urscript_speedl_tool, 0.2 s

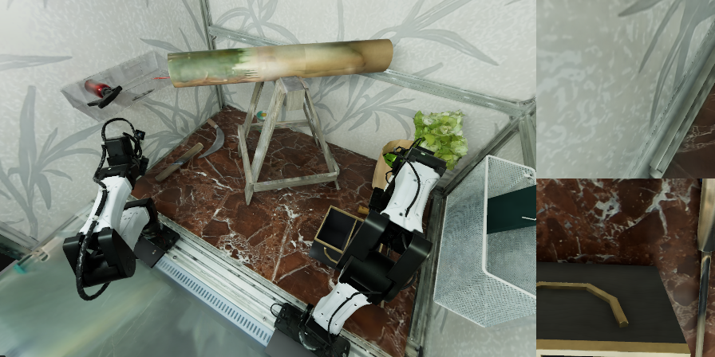R 328 606 338, 5 100 5, 89 -2 -46, 39. L -499 631 596, -42 53 74, 84 54 9, 22. Camera 782, 0 78 62, 100 0 0

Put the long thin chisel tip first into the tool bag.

speedl(in_tool([0.068, 0.122, 0.089, -0.07, -0.15, -0.10]), a=5) # right
rq_move(148) # right
speedl(in_tool([0.000, 0.000, 0.000, 0.00, 0.00, 0.00]), a=5) # left
rq_move(195) # left
